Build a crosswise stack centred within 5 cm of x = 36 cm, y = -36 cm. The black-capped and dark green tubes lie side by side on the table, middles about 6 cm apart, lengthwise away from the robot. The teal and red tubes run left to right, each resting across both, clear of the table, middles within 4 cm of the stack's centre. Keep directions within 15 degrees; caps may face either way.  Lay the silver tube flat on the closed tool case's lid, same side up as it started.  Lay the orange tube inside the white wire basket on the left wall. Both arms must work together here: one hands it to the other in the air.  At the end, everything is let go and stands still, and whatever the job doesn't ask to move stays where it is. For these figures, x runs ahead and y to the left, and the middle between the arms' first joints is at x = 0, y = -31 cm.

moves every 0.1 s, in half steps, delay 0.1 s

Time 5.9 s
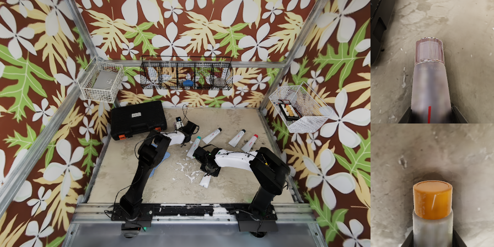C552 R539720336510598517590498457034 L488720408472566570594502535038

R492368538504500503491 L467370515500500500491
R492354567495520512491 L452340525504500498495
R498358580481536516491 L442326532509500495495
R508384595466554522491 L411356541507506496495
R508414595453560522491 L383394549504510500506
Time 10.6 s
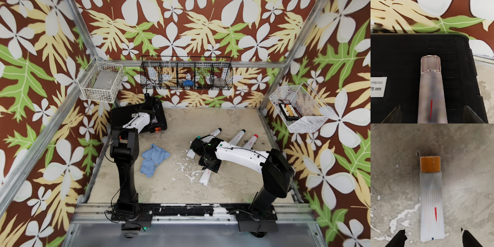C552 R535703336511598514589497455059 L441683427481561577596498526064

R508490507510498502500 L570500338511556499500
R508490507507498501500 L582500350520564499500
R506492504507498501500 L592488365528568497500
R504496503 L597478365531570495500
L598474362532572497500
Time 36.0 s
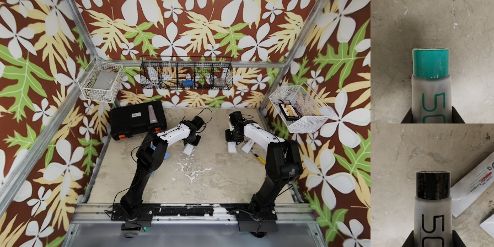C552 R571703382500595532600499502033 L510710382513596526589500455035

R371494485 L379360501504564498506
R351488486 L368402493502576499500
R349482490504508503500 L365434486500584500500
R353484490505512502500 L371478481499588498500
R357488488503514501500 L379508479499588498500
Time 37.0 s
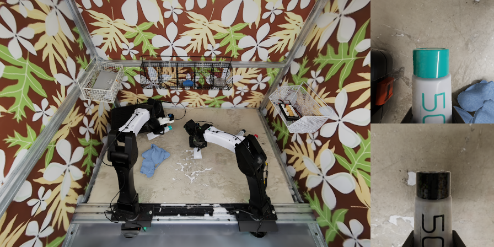C552 R518711373499595531600499505033 L464695388529595514540501409035

R498554510504506500500 L513506477495510494500
R497540513505504502500 L513506477493506495500
R497528513505504502500 L513506477493504495500
R496514513505502502500 L509502482494502496500
R497506511505502502500 L509498486
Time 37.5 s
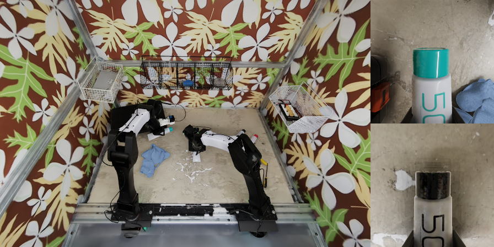C552 R518720373501595531600498503033 L465696387531594512537499407035

R500502509504502500515 L507496492
R501498506504502498515 L504496495
R502476504504502498510 L502496499
R504454498 L498496501
R510422497 L499494503
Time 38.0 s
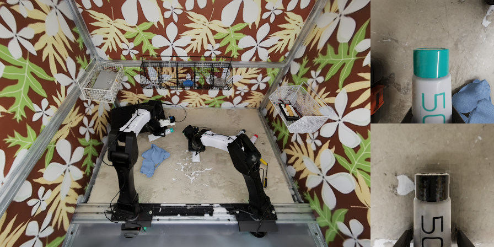C552 R518720374501595532600499502047 L466696386532594510536498407035

R514388497 L499494503
R559386515504518503500 L499494503
R604398528506536504500 L499496503
R650432538504550503506 L499496503
R677462537499556498506 L499496503
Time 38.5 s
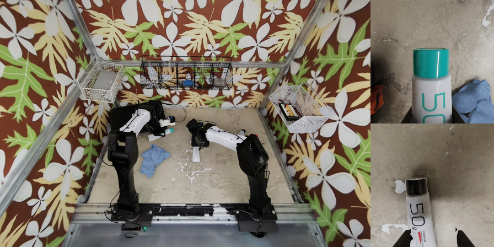C552 R526707377502594533600500493048 L466696386532594510536498407035

R677478533498556496505 L499496503
R667480531499552498500 L498496501
R660472532502552499500 L498496501
R659468533504552500500 L498496501
R654466533504550500506 L498496501
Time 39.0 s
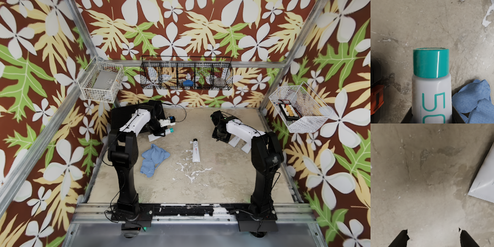C552 R561706386516595528590498456054 L466696386532594510536498407035

R647466532504548500506 L498496501
R614464529504538500500
R585470526504528498500 L498496501
R544484511499514498500 L498496501
R516496501497506499500 L498496501
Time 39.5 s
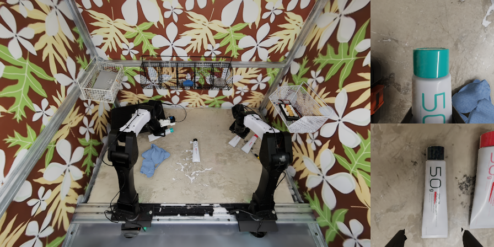C552 R588702392523594526573501431059 L466696386532594510536498407035

R504498494
R503494496
R500494496
R501494497
R499494498
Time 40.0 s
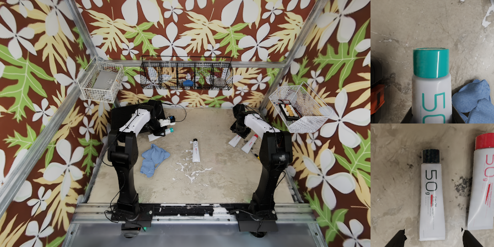C552 R588703392523594524572500431059 L466696386532594510536498407035

R501494502
R501496502
hold
hold
hold
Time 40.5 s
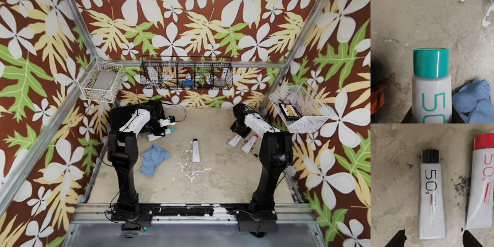C552 R588702392523594524572500431059 L466696386532594510536498407035

R509526513
R517552525
R524580533
R529592539
R526580534
R520566526
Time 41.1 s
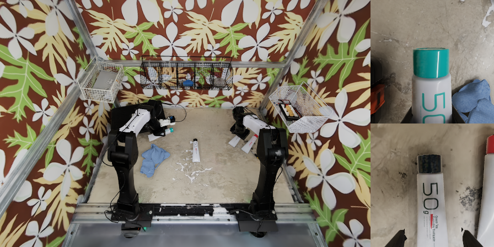C552 R592715396524595521571498429059 L466696386532594510536498407035

R510544515503494501495
R505530511503494501495
R503520505501494502491
R503516501500496500494
R503516496
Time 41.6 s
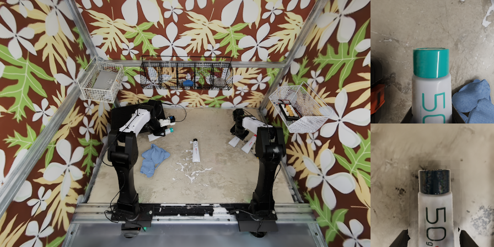C552 R593719399524594523571499430051 L466696386532594510536498407035

R502516495
R502516495
R502516495
R502514495
R502510495
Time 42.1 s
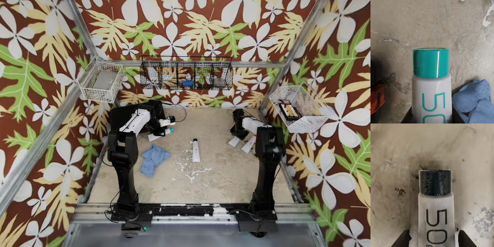C552 R593720398524594523572499430050 L466696386532594510536498407035

R501504497
hold
hold
R498500496499500503495
R498500496499500503495
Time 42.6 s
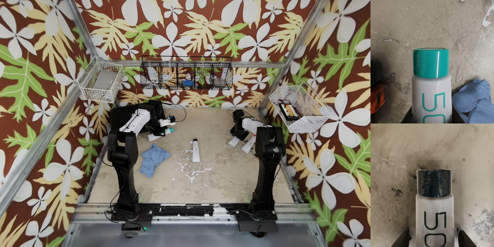C552 R593721398524594523572498431049 L466696386532594510536498407035

R498500496499500503491
R501498497498500501491
R494474492498500501491
R486450489498500501491
R461420482500498500491
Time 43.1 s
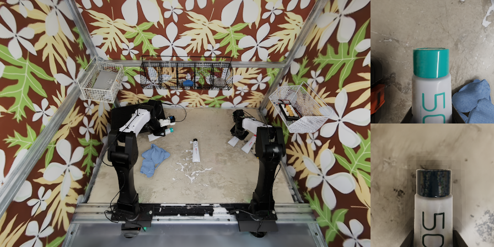C552 R593721398523594523572499431035 L466696386532594510536498407035

R438390476500496500491
R400382471507476501491
R370386470512456501495
R357416459513446503495
R353450445507440501495
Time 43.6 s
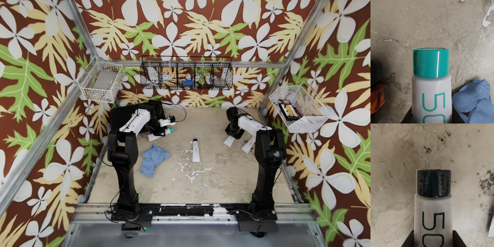C552 R575707391519595526584498445034 L466696386532594510536498407035

R355472442503440501506
R354474447505440502500
R351474455509436504500
R351474460513434507500
R373496471514446509500
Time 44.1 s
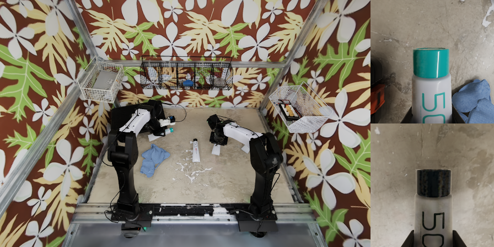C552 R550710378511596526598494480034 L466696386532594510536498407035

R396516481514460509500
R433530496512478510500
R455540509511490508500
R472528515510496506500
R476512515507498505500
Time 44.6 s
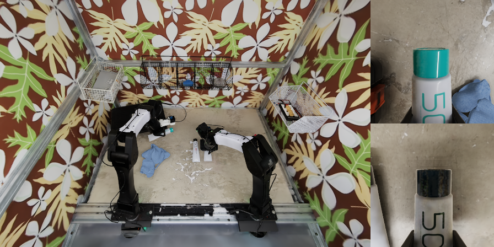C552 R536717372503596529600496501034 L466696386532594510536498407035

R480492517510498506500
R480484517510498506500
R480486515507498505500
R483486511507498505500
R485486510506498504500
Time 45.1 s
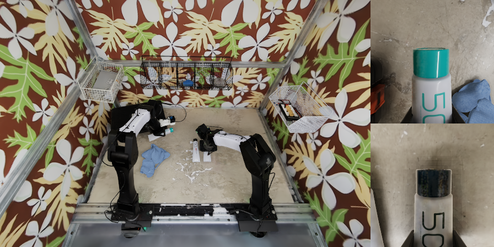C552 R536719373502595530600497501034 L466696386532594510536498407035

R487488509506498504500
R490488507
R495490507
R496490506
R498490505
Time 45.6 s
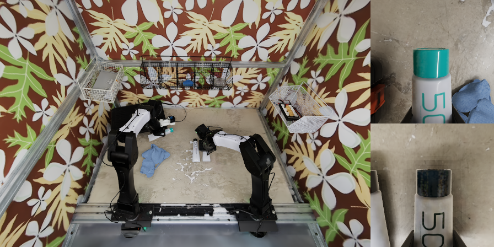C552 R534719374501595532600498502034 L466696386532594510536498407035

R497490504
R499492503
R499494503
R499494503
R499494503
R500496500
R500496500
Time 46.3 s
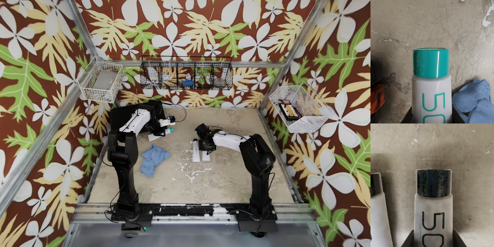C552 R534718374500595532600499502034 L466696386532594510536498407035

hold
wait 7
R502512499
R502522499
R502524499
R503526496
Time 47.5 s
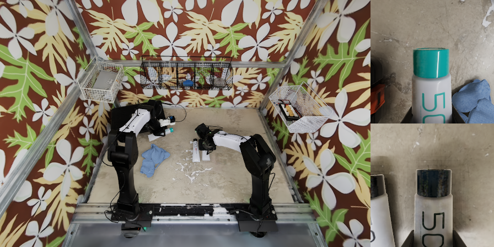C552 R533717375500594534600499502034 L466696386532594510536498407035

R505526493496502497514
R509524491495502498514
R509502486494502496509
R508480485494500496500
R518446482494500496500
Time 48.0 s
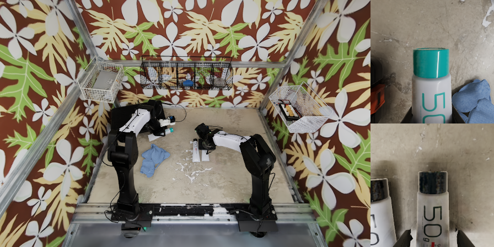C552 R533717375500594534600500502047 L466696386532594510536498407035

R523414484
R575426493497518499500 L529496490500506500500
R625456499494536496500 L557492480500510500500
R673496504488548495506 L607488463500518500500
R693526500483554493506 L641484450502522499500
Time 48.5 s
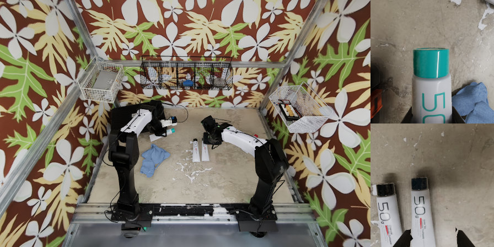C552 R542700377500592539600503493048 L471696384532594509533498406035

R689534495484552495506 L657486442502524499500
R676526497487550497500 L658490444502522499500
R670518503490548498500 L653504448502520499500
R668514504491548500500 L651520452500518500500
R663516502489546501505 L643550454497518504500
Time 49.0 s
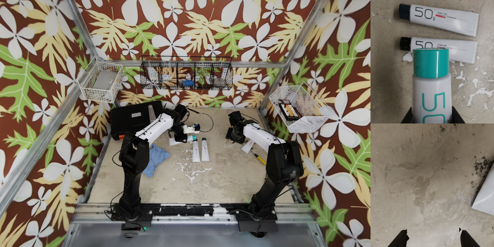C552 R580700381515593533591501458055 L504692372535594504513500401035

R655514504490544503505 L637574457496520505500
R618514507492534502500 L600588471496512506500
R588526504490524503500 L569588485
R542538494487512505500 L532564501
R515540490487504505500 L511544512501494502500
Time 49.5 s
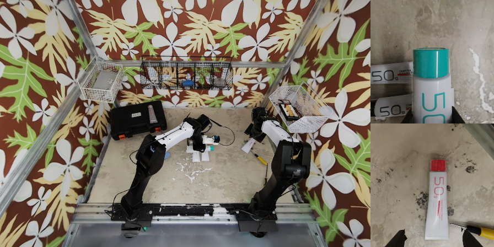C552 R607697384524592530576502434059 L527701362534594498499498400035

R502536490487500505500 L500536509499494503500
R500534491488498504500 L498538505497496504500
R500532491488498504500 L495538503496496505500
R500532491488500504500 L494538501496498505500
R498530492489500505500 L494536501496498505500
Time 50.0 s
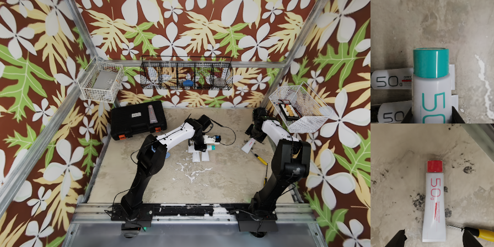C552 R608699383524593528575500434059 L529702363535594500500500400035

R499520494493500504500 L494528501496498505500
R501506497 L496514502
hold
L499494503
L500494500
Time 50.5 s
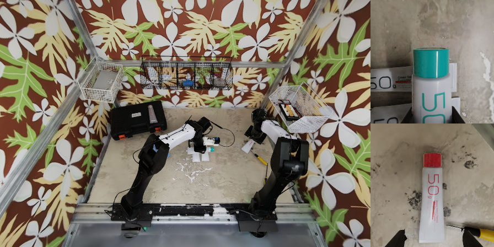C552 R608702382522595524575499434059 L528706363533594498502498400035

L500494500
L500494500
L500496500
L500496500
L500496500
L500496500
L500496500
R507526510 L505510509
R514554518500504500500 L506524517
R518582527 L508536516
R521602528 L509544513
R516592523 L509542509
R514574518 L506540504
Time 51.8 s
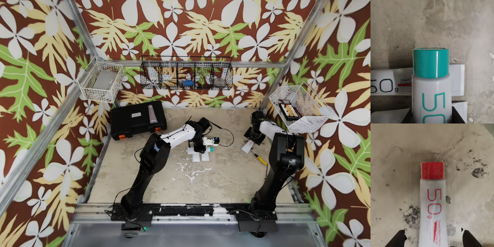C552 R612714386523595522574498433059 L528710365533594499503498400035

R507548514504500500495 L503536501
R503534510504500500495 L502532499
R501526502503500501491 L502524499499502503514
R500526496498500501494 L502518499499502503508
R498526492 L498494496
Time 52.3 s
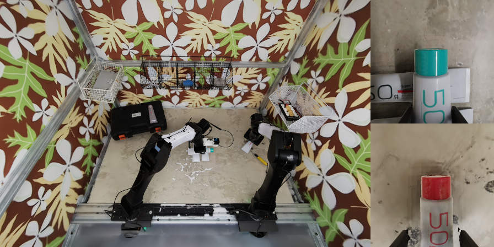C552 R613718389523594525574500433051 L529712366534594499502499400042

R497524490 L494472496
R497522490 L485438497
R498520492 L477408498
R498520492 L430402495500492500500
R498516492 L386402489502484499500
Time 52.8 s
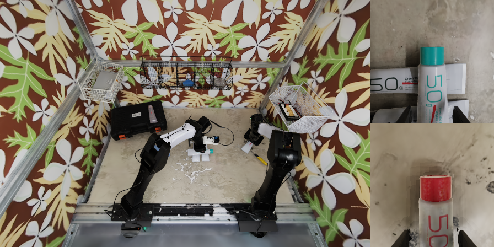C552 R613719389523594524574499432050 L527707366532595499503498400043

R498508496 L347410482502476499500
L337420485502474499500
L342436486502474499500
L345450483500476500500
L349456478499478498500
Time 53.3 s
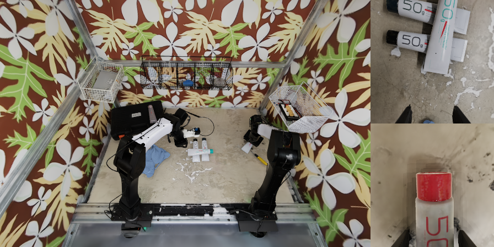C552 R613721388523595523574499433050 L497692366532595506522499403043

L355454476499480498500
L387458477499486498500
L420466476499494498500
L462482474
L489494474496506497500
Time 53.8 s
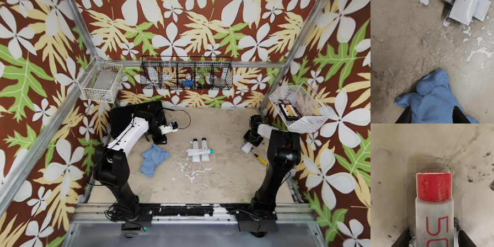C552 R613721388523595523574499433050 L469684366530595513539501408043

L503496476495506496500
L508494480498506496500
L507490483498504496500
L507492483
L506492486
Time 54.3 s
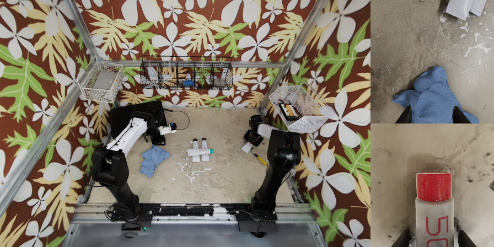C552 R613721388523595523574499433050 L469685364531595511537499407043

L503494489
L502498495
hold
hold
hold
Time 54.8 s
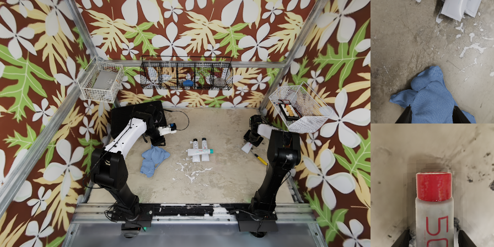C552 R613721388523595523574499433050 L469684363532594511536498407043

hold
R499500498500500500495
R498500496500500500495
R499500498500500500491
R501498497500500500491
R494472496500500500491
R485446497499500498491
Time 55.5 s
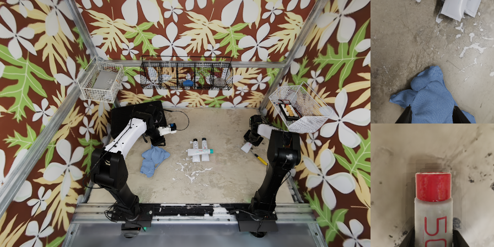C552 R613721388522595524574499433037 L469684363532594511536498407043

R470406493499500498491
R456370498504500498491
R435356504510480497491
R421360504513462498495
R393398492508424498495
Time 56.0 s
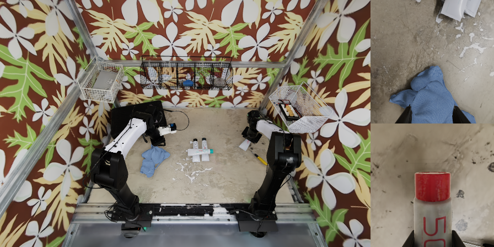C552 R604709387520595523578498438033 L469684363532594511536498407043

R369432486504394500495
R346456485504370500506
R333470482503360501500
R329472487506354504500
R326468490509352504500
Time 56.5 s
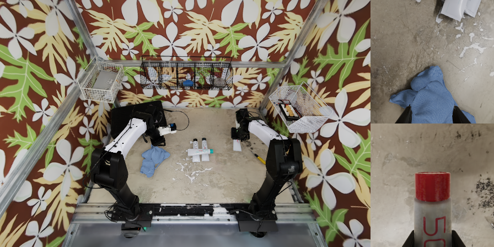C552 R578702383501596528600499500033 L469684363532594511536498407043

R326468490510350506500
R324468494511350508500
R326476493508348507500
R332482483504348507500
R358488478502360508500
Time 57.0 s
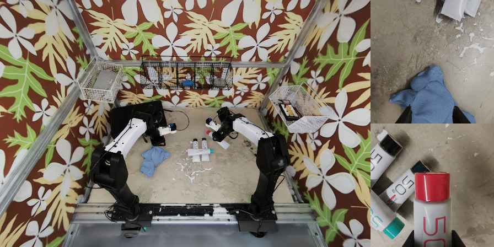C552 R544700383476596518560500580033 L469684363532594511536498407043

R385492473499372507500
R418508472499412507500
R438520471498448505500
R465514475496474506500
R476502483496486506500
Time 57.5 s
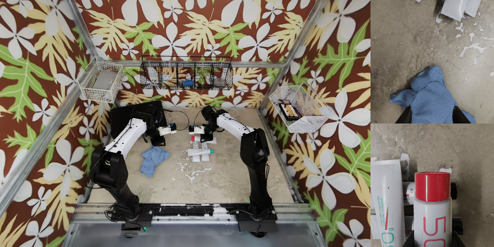C552 R525704381470595501503500600033 L469684363532594511536498407043

R485496492497492508500
R488494495499496507500
R489492497498498505500
R489492497498498505500
R489490497498498505500
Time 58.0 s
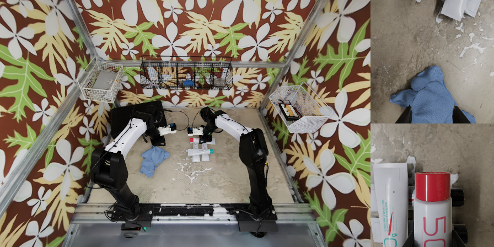C552 R523705380469595500500500600033 L469684363532594511536498407043

R492492497
R495492498
R496494500
R498494501
R498494501
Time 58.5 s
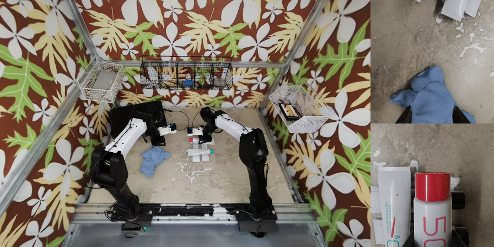C552 R522704379467594499499501600033 L469684363532594511536498407043

hold
hold
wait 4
R497516499
R495534496
R495546496
